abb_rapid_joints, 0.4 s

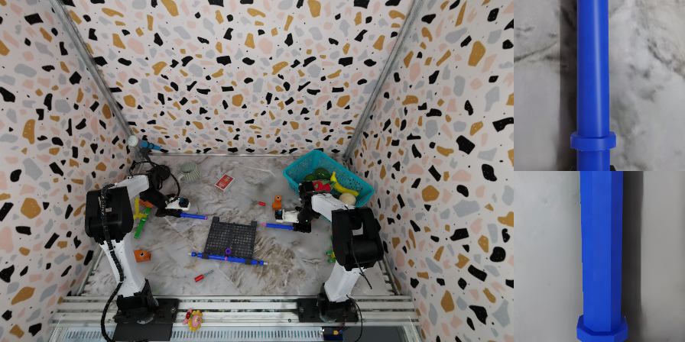R joints 7 102 59 -44 -12 -75, 301 -231 23, 3 22 -98, 99 -13 0, 16. L joints 8 122 83 -59 27 107, 364 281 22, -5 -47 -88, -99 12 0, 15. Camera -114 -55 889, 64 -1 -76, 0 -100 1
T_ROB_R: MoveAbsJ [7.1,102.2,59.0,-43.8,-12.2,-74.9], vmax, fine, tool0;
T_ROB_R: g_MoveTo 15.7;
T_ROB_L: MoveAbsJ [8.3,122.3,83.3,-59.2,26.5,106.9], vmax, fine, tool0;
T_ROB_L: g_MoveTo 15.3;

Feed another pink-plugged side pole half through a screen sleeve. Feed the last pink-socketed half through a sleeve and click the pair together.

T_ROB_R: MoveAbsJ [7.2,102.2,58.8,-43.7,-12.2,-74.8], vmax, fine, tool0;
T_ROB_R: g_MoveTo 0.0;
T_ROB_L: MoveAbsJ [8.3,122.5,83.8,-60.1,26.4,106.9], vmax, fine, tool0;
T_ROB_L: g_MoveTo 0.0;
